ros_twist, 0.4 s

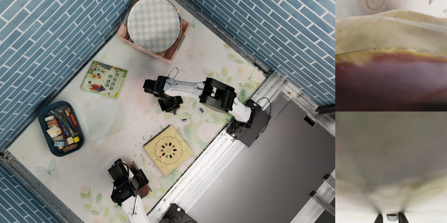R 297 -140 15, -37 22 -90, -51 -86 0, 16. L 240 222 97, -2 1 -100, -34 -94 -1, 74. Camera 239 -26 1283, 6 -7 -100, -80 -60 0

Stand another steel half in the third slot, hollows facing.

right_twist: {linear: {x: 0.001, y: 0.001, z: 0.002}, angular: {x: 0.00, y: -0.01, z: -0.02}}
right_gripper: {position: 0.006}
left_twist: {linear: {x: 0.000, y: 0.000, z: 0.000}, angular: {x: 0.00, y: 0.00, z: 0.00}}
left_gripper: {position: 0.034}
